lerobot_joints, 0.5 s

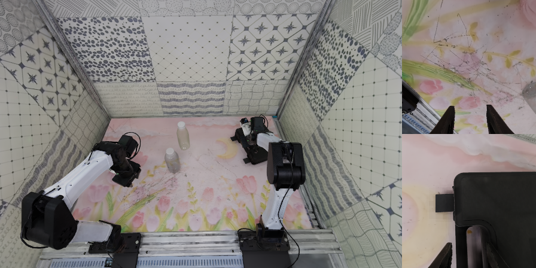R joints -3 111 73 -17 -6 -17, 485 -304 67, 56 8 -82, 26 -96 8, 37. L joints -16 78 61 -71 -1 -79, 220 249 132, 1 -1 -100, 90 -43 1, 36. Camera -129 -58 879, 63 0 -77, -1 -100 -1
{"right_j1.pos": -2.6, "right_j2.pos": 111.4, "right_j3.pos": 73.0, "right_j4.pos": -16.6, "right_j5.pos": -6.0, "right_j6.pos": -17.2, "right_grip.pos": 43, "left_j1.pos": -15.7, "left_j2.pos": 78.5, "left_j3.pos": 61.2, "left_j4.pos": -70.8, "left_j5.pos": -0.8, "left_j6.pos": -79.5, "left_grip.pos": 42}

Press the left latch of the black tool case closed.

{"right_j1.pos": 6.7, "right_j2.pos": 110.9, "right_j3.pos": 79.7, "right_j4.pos": -24.6, "right_j5.pos": 9.6, "right_j6.pos": -18.4, "right_grip.pos": 44, "left_j1.pos": -15.7, "left_j2.pos": 78.5, "left_j3.pos": 61.2, "left_j4.pos": -70.8, "left_j5.pos": -0.8, "left_j6.pos": -79.5, "left_grip.pos": 43}
